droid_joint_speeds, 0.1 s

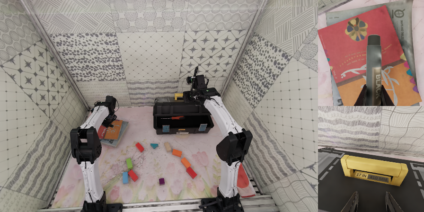R joints 13 116 125 -52 0 3, 535 -187 286, 70 15 -70, 16 -99 -5, 39. L joints -1 125 110 -62 -26 -64, 475 364 116, 21 41 -89, 91 -42 2, 19. Camera -87 15 859, 69 -2 -72, -4 -100 -1

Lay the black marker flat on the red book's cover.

[0.00, 0.00, 0.00, -0.01, 0.00, 0.00, 0.57, -0.01, -0.01, -0.01, 0.00, -0.01, 0.02, 1.00]
